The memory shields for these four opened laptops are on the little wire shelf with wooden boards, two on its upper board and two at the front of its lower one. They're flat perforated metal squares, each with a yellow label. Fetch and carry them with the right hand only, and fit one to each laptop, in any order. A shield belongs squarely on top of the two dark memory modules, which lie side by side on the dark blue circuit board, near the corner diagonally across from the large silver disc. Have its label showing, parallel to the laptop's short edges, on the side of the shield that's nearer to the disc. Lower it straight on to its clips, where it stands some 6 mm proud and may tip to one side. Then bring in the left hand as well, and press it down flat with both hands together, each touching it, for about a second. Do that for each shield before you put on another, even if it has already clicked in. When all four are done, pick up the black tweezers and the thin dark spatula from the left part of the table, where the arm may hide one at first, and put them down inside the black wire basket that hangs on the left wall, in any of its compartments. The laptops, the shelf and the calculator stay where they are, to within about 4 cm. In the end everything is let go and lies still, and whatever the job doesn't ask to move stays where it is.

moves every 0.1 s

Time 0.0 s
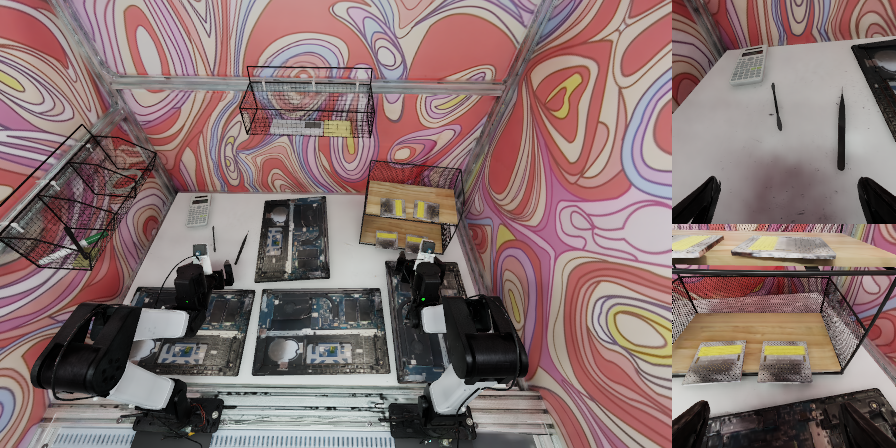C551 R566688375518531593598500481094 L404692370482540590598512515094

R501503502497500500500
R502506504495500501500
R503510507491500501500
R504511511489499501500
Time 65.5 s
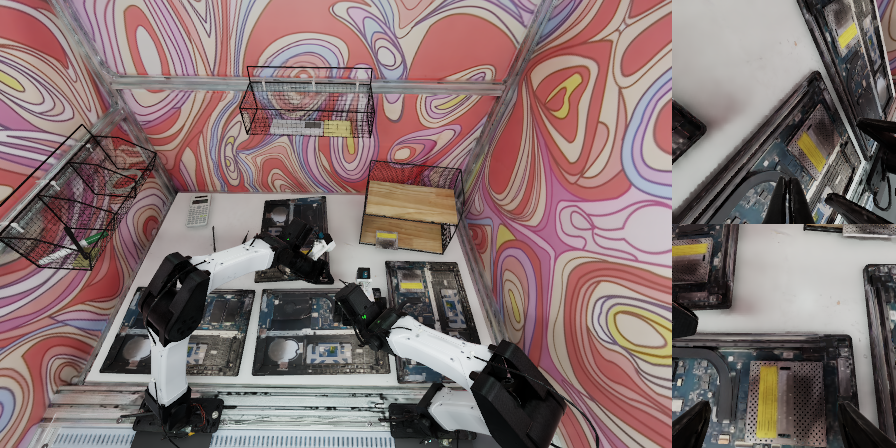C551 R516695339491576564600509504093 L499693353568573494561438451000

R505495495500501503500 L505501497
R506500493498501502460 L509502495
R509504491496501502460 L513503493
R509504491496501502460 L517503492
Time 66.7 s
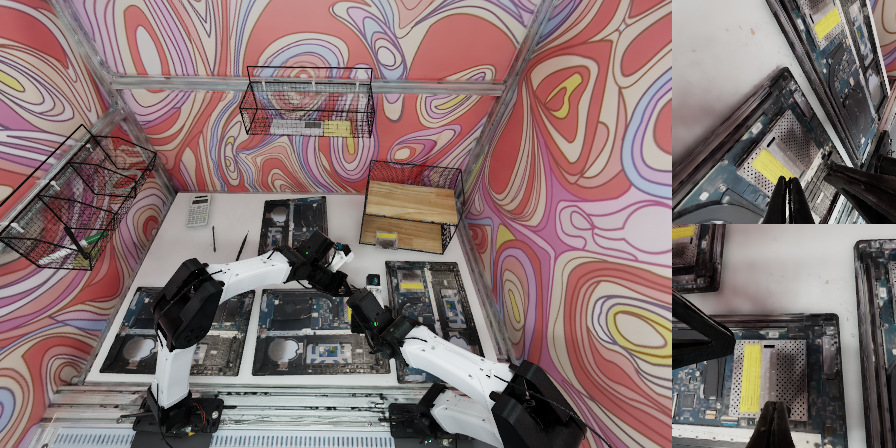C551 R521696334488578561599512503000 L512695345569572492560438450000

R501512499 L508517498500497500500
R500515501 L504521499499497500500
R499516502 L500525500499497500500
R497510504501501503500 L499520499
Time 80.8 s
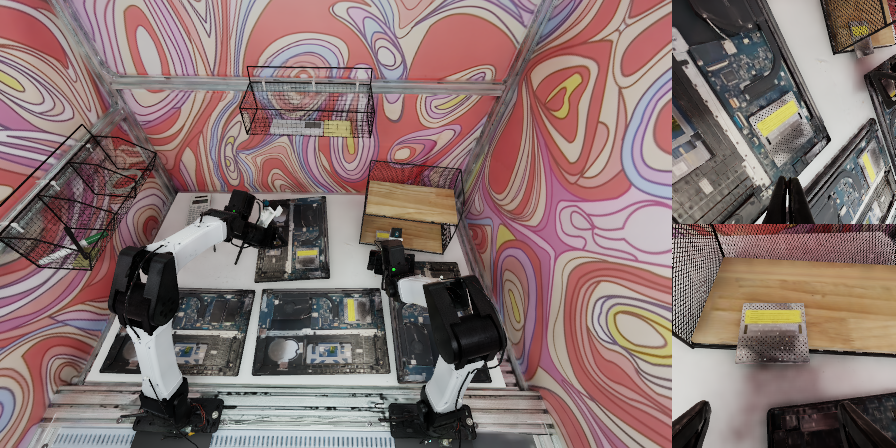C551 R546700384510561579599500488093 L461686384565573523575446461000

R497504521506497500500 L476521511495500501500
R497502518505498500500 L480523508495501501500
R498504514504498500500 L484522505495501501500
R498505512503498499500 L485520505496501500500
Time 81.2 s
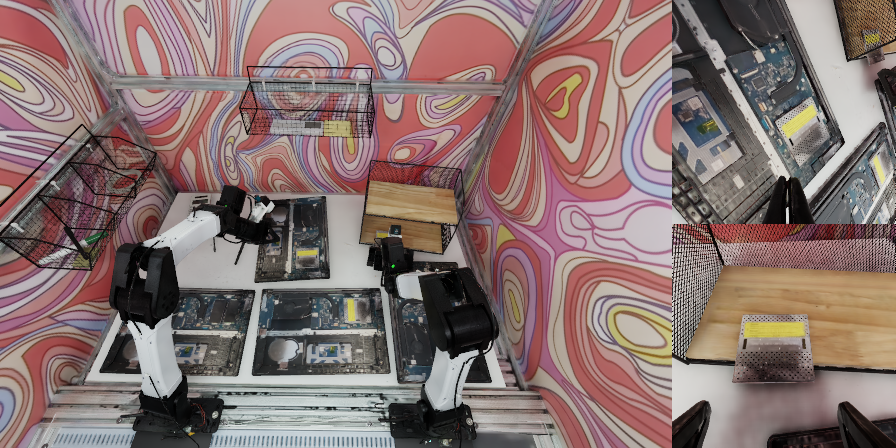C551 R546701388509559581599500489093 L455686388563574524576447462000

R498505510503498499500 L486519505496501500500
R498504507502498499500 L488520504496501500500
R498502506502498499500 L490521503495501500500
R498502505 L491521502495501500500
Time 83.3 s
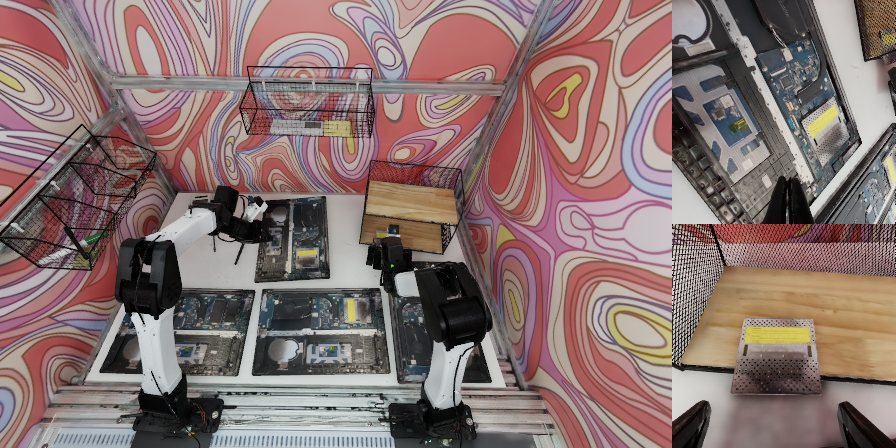C551 R545703391508557582600499491093 L449691391563574522576446464000

R501505511
R501502510
R501500509
R501499510
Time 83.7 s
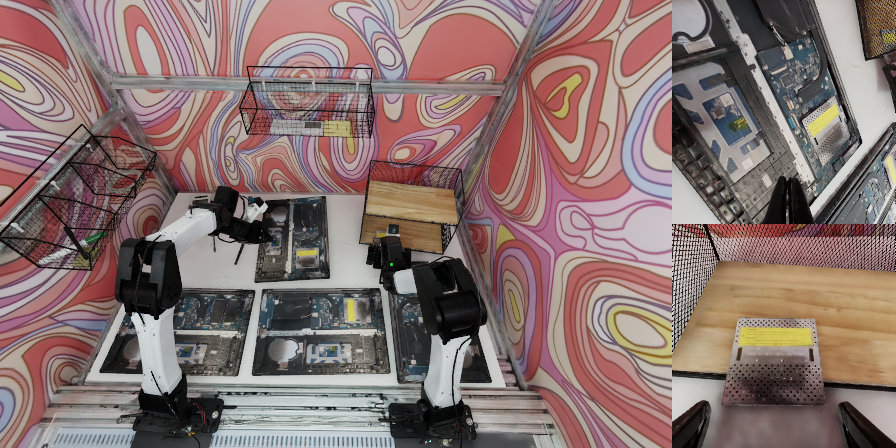C551 R546706393509558581600499490093 L449691391563575521576446465000

R500500510
R500501510
R500501509
R500500507
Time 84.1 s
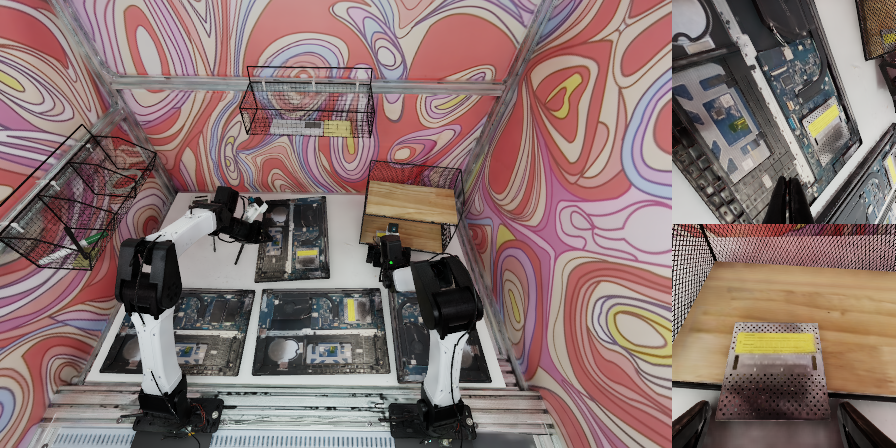C551 R546707395508558581599500490093 L449691391563575522576446464000

R500498505
R500497504
R500496503
R500496503
R500497502
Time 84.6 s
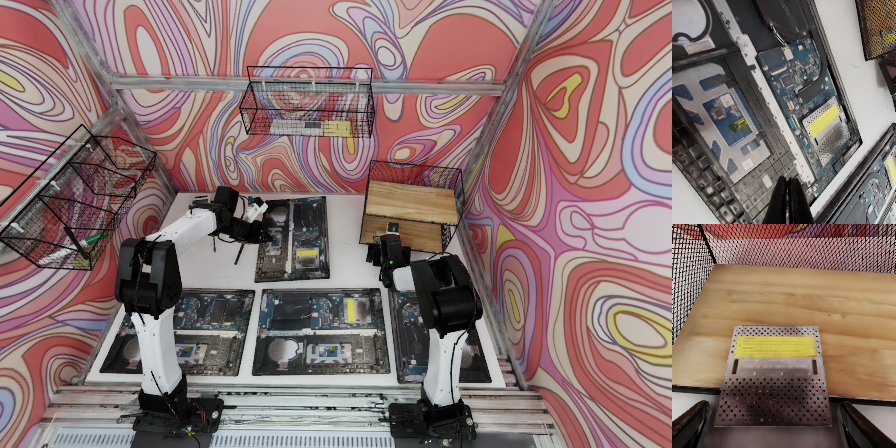C551 R546707396508557582599500490093 L449691391563575522576446464000

R500498502
hold
hold
hold
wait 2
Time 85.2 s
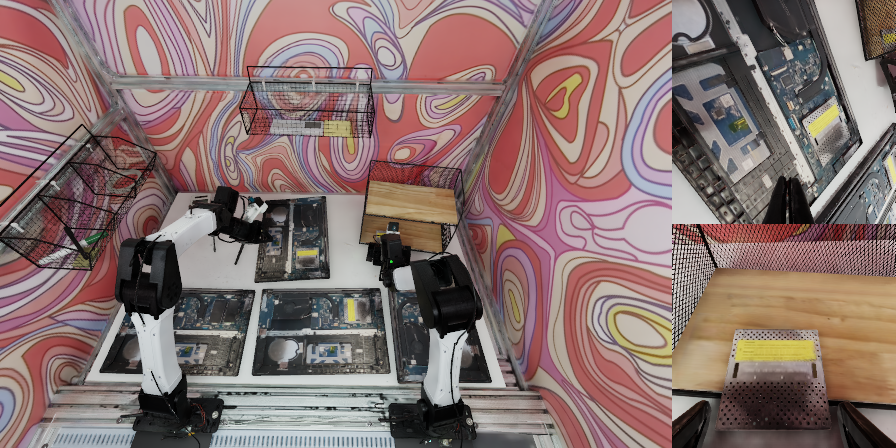C551 R546707396508557582599500490093 L449691391563575522576446464000

R500500500500500500475
R500500500500500500475
R500500500500500500486
R500500500500500500491
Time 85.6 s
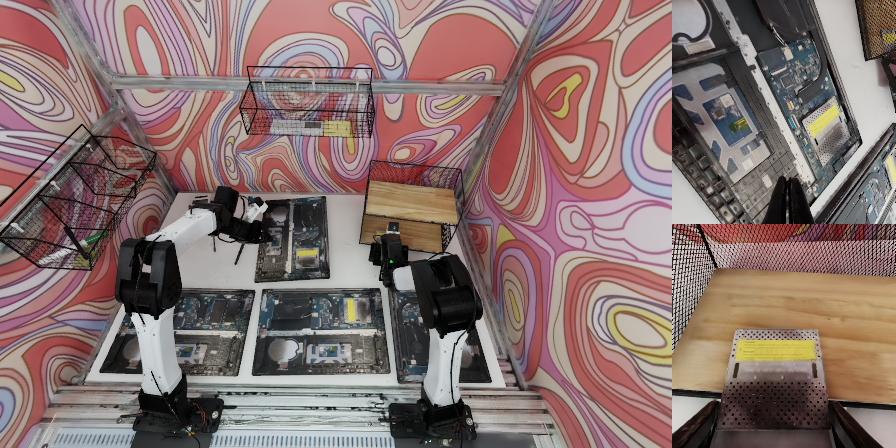C551 R546707396508557582599500490077 L449691391563574522576446464000

R500501500500500500491
R500501500500500500491
R499497497
R499495493
R498491488
R498487483
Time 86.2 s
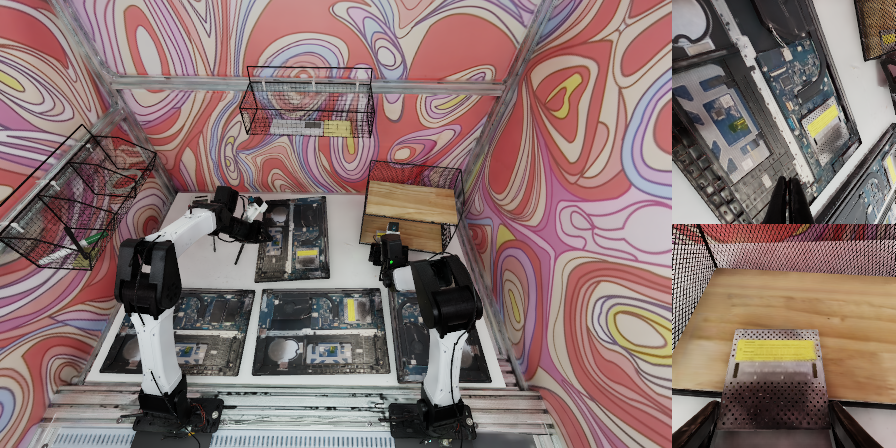C551 R546706396508557582599500490077 L449691391563574522576446464000

R498483478
R497480476
R494481472
R493484469499499499490
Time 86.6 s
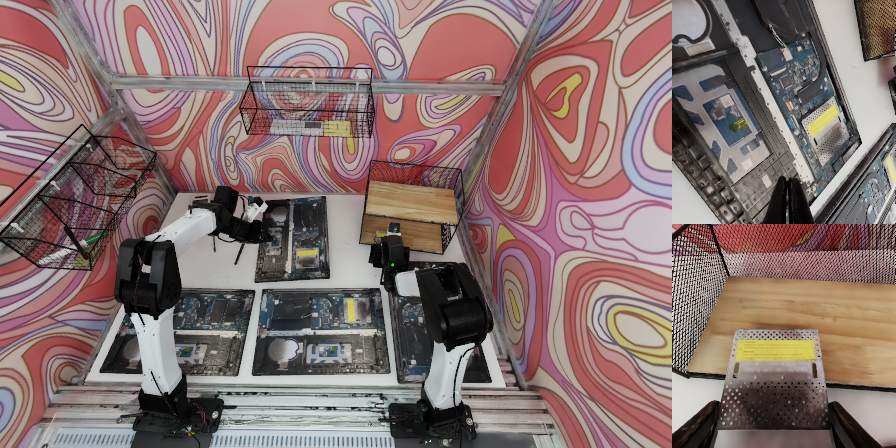C551 R545700391507555583600501491077 L449691391563574522576446464000

R491487466498498499490
R489488466498496499490
R484488464498494499490
R480488462498492499490
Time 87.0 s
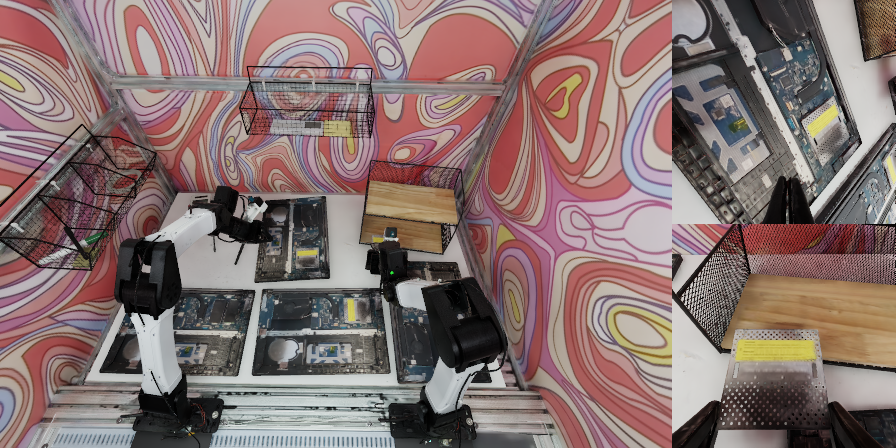C551 R541696384503555584600501495077 L449691391563574522576446464000

R476490462498489499490
R473492463497488499490
R470495465497486498490
R468496465497485498490
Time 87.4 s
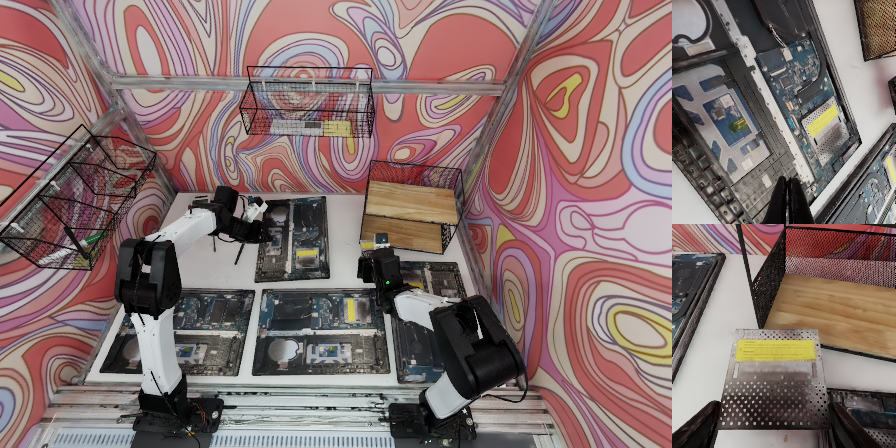C551 R530691374492554584600502509077 L449691391563574522576446464000

R466498466497484497490
R466499467497484497490
R464500469497483497490
R463501470497482498490
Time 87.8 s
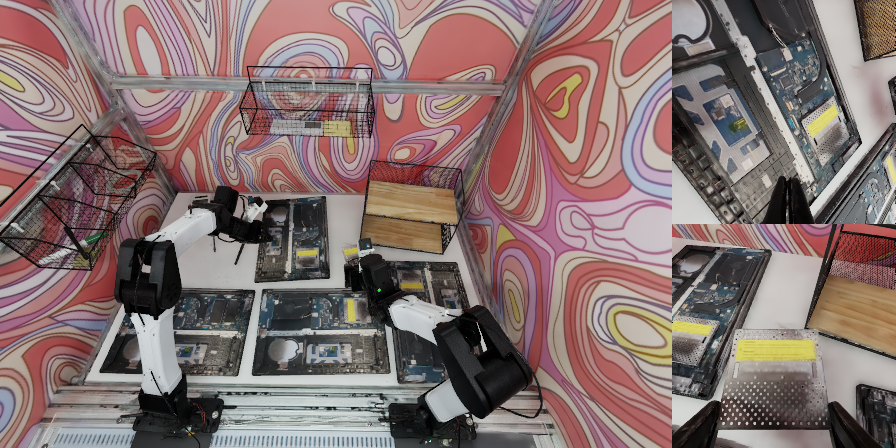C551 R517689367478554581597501525077 L449691391563574522576446464000

R463503472498482498490 L496501493
R462502473498481498490 L493501486
R460501475499481498490 L489500478500501501500
R459501477499481498490 L485497477
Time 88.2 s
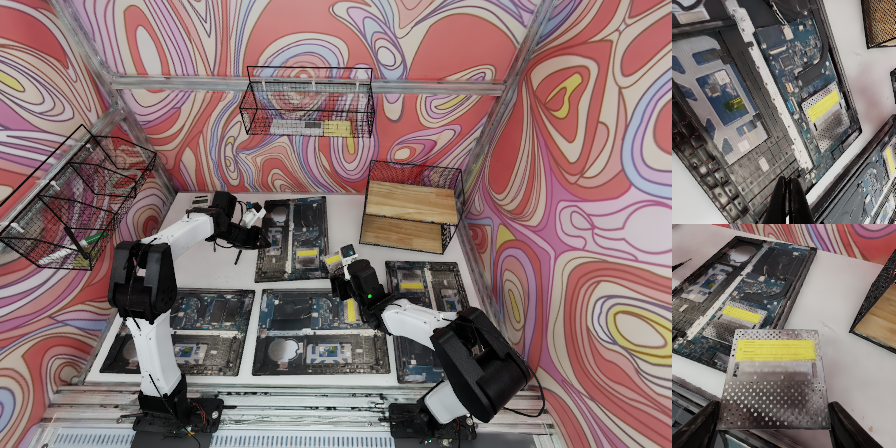C551 R505689361465555576591501542077 L447692385563575520577445466000

R458500481499481498490 L482495474503502501500
R458500484499481498490 L482497470503503501500
R458501485500481499490 L484498469502503500500
R457502483500480499490 L486498468502503500500
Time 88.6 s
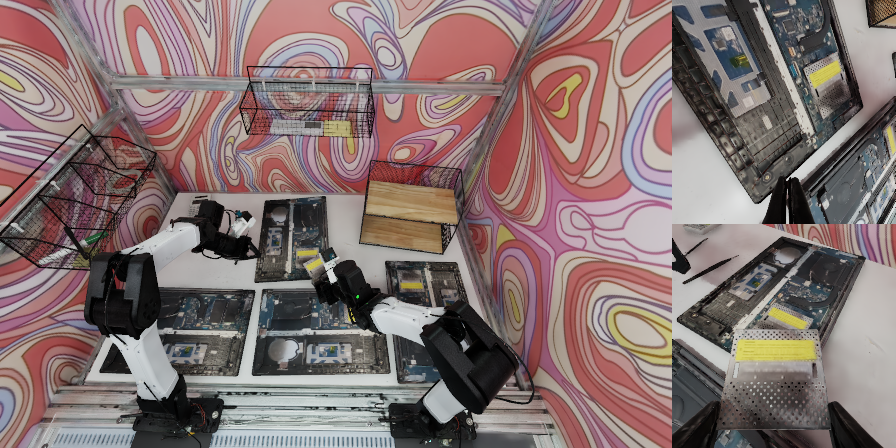C551 R492690358452556568582500558077 L441691375562576520577446466000

R455503482500480499490 L487498467502504500500
R452499483500479499490 L488498465502504499500
R451497484501479500490 L488497464502504499500
R452498484501479500490 L489498463501504499500
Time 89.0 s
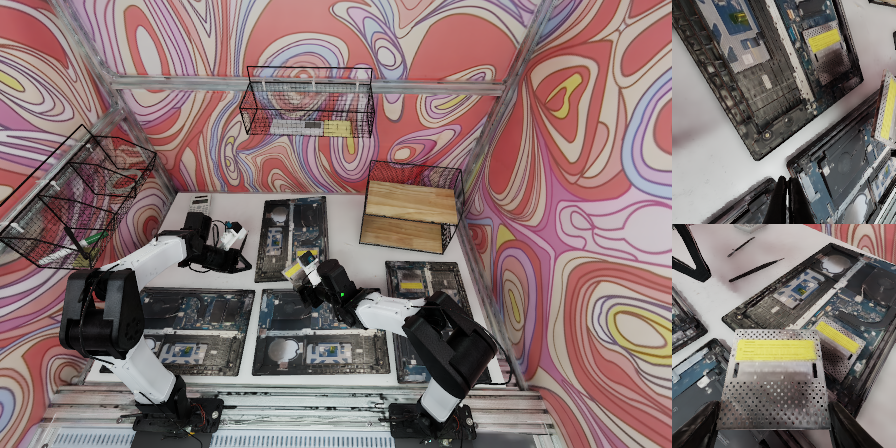C551 R477690355440555558569500572077 L436691363561577520578448465000

R454502482500479499490 L489498462500504499500
R454504480500478499490 L490499460500504498500
R454504480500478498490 L489500458499504498500
R455504479499478498490 L489501457498505498500
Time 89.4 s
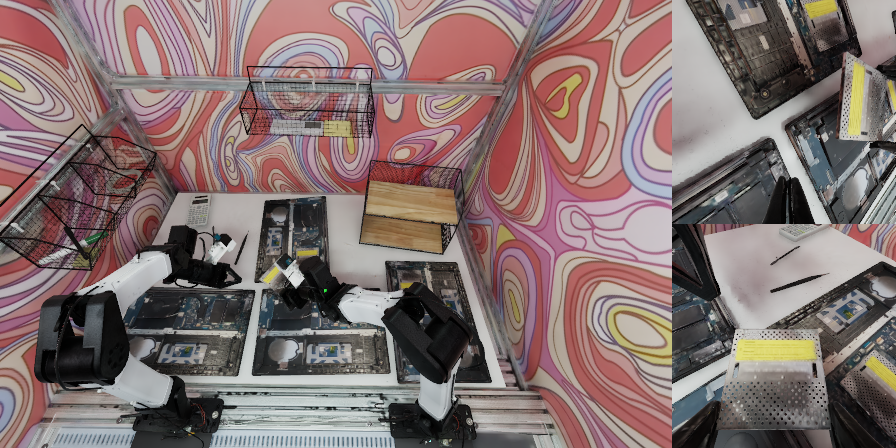C551 R462690352429554545554499584077 L430690352560577521578449464000

R456505478499479498490 L490500460498505498500
R458506476499479498490 L490502460498505498500
R459508475499479498490 L489502460498505498500
R459508474498478497490 L488502458497505497500
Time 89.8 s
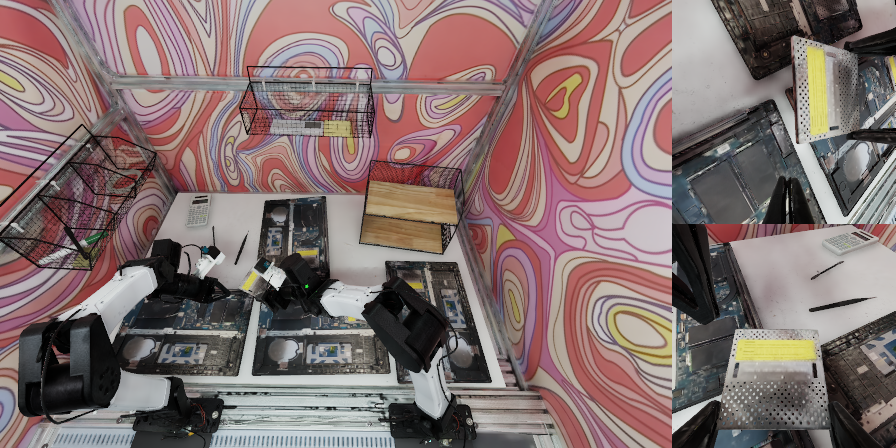C551 R450691349423554534539499592077 L426690342560578521578450462000

R461507474498479497490 L488503459497505497500
R463507473498479497490 L488503459497505497500
R465508471498480497490 L486505458497506497500
R466511470498480497490 L485504459497506497500
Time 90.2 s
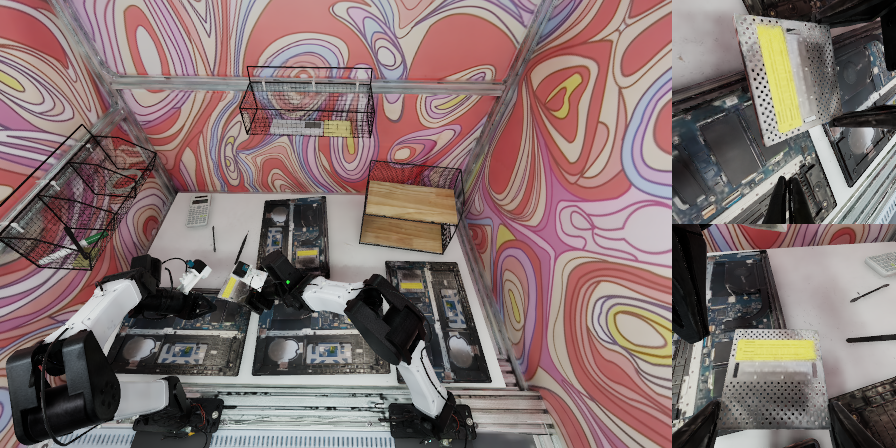C551 R434691345417553518519498598077 L417691331559578521579451463000

R478511475498485496490 L491503469497506496500
R484513477498487496490 L493503471497507496500
R488514480497489497490 L493504474497507497500
R488513482498490497490 L492505474496505497500
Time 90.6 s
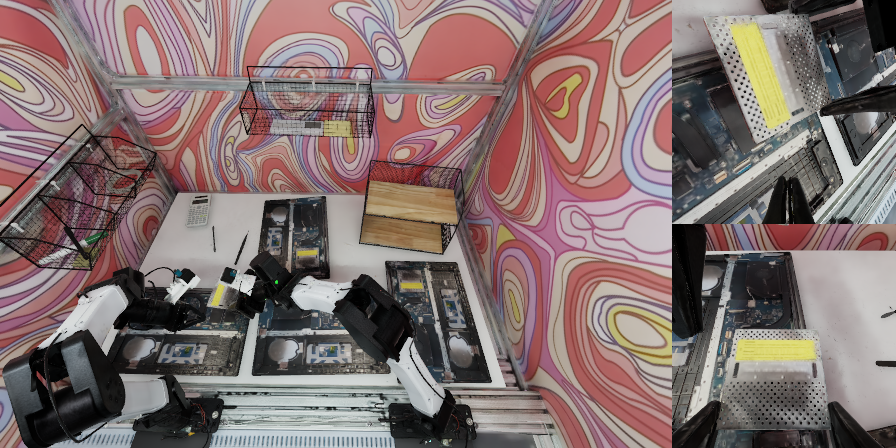C551 R428694342416554509509497600077 L412691325559578520578451461000

R490516483498492497490 L494505476495505497500
R494515483498493497490 L496505478495505496500
R496514485498494498490 L497505480495505496500
R497512488498495498490 L499505482494504496500
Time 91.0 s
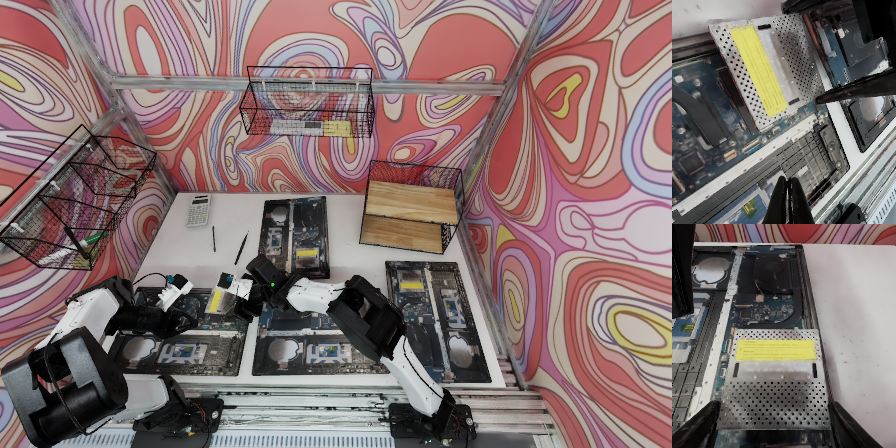C551 R426697340417555505505498600077 L408692322558579520578453459000

R497508489498496499490 L502504484494504495500
R496507490499496499490 L505503487494503495500
R497508490499496500490 L506502489494502495500
R497509491499496500490 L506502490494502495500
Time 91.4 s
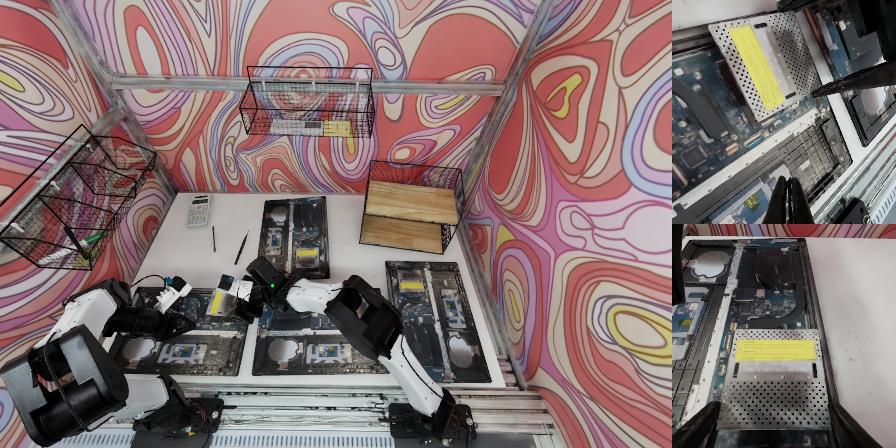C551 R426700340417556504504499600077 L407693320558579519578453458000

R497509490499497500490 L506502490494502495500
R497506491499497500490 L507502490494502495500
R498504491499497500490 L506501492495501495500
R498504490499497500490 L504500495497500497500
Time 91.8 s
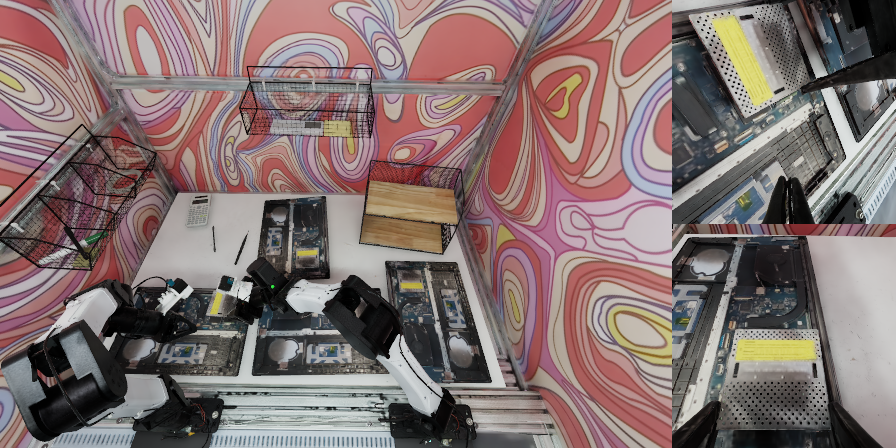C551 R426701340417556504504499600077 L408693319561578515576449458000

R498504490499497500490 L502500497
R499504490499497499490
R499504490499497499490
R500505491499497499490
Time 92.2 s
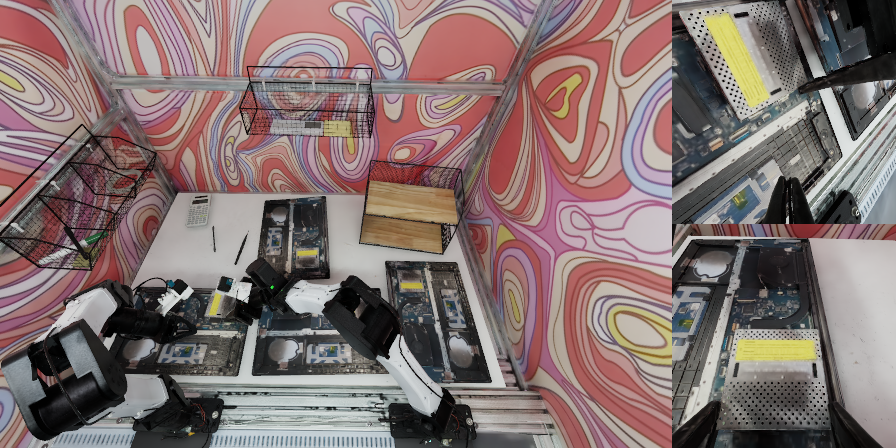C551 R425701339417555503503498600077 L408693318562577514575448459000

R501505493
R502505497
R502504499
R502504499
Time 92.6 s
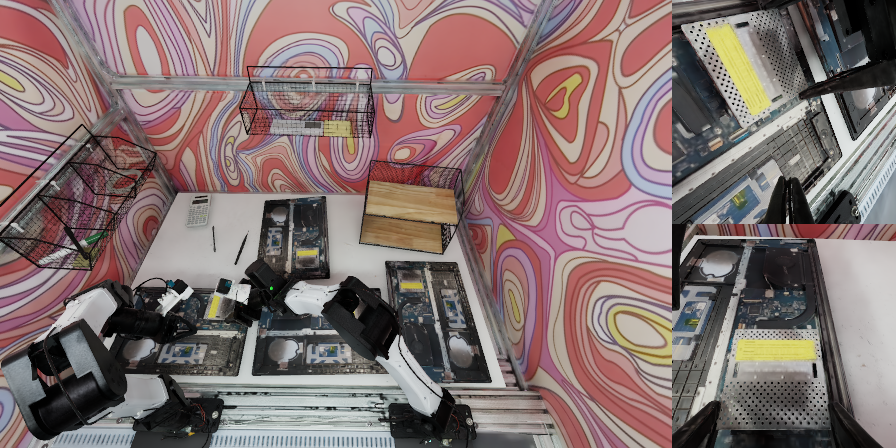C551 R425701337417555501501499600077 L409693318562577514575448459000

R502503499
R502503499
R502503499
R502502499
R502502500
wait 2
